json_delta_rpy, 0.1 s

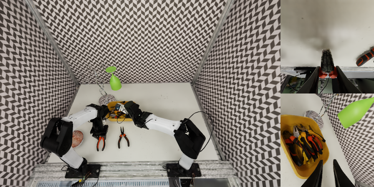R 365 33 165, 79 35 -50, 61 -38 69, 27. L 183 216 52, -35 0 -94, 2 -100 -1, 37. Camera -106 -51 869, 64 0 -77, -1 -100 -1

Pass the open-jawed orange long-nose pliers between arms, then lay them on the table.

{"right": {"position": {"x": 13.9, "y": 3.1, "z": -3.1}, "rotation": {"roll": -3.7, "pitch": 1.8, "yaw": 3.7}, "grip": 0.34}, "left": {"position": {"x": 0.1, "y": -0.3, "z": -6.7}, "rotation": {"roll": -0.1, "pitch": 0.2, "yaw": 0.0}, "grip": 0.00}}
